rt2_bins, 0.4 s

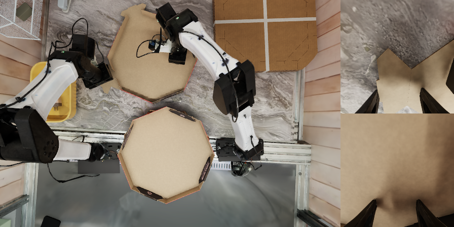R 402 -50 16, 0 -1 -100, 99 -16 0, 59. L 305 269 14, 0 -2 -100, 37 -93 2, 57. Camera 139 -13 739, 2 0 -100, -3 -100 0

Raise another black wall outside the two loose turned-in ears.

0 128 128 128 128 128 128 90 127 130 129 141 134 128 124
